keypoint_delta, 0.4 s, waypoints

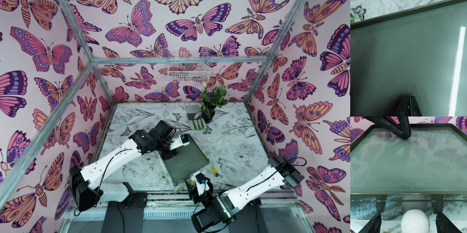R 79 726 208, -46 35 82, 88 2 48, 67. L 4 679 328, 57 81 13, 22 0 -98, 0. Camera 902, -1 77 64, 100 1 0

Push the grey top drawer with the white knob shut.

R502497504497493503506489505 L499503500497503498496504498
